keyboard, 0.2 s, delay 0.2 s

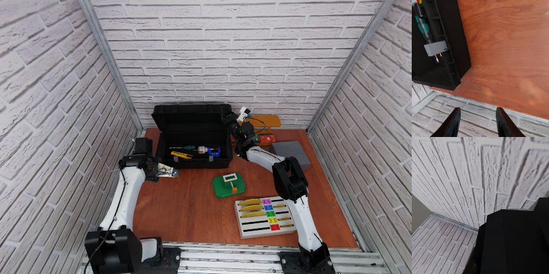R 75 585 691, -47 -34 81, -3 93 37, 7. L -235 702 406, -1 91 41, -17 41 -90, 41. Camera 894, -1 76 65, 100 2 0

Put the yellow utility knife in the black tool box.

R> f3 s14 i4 x1
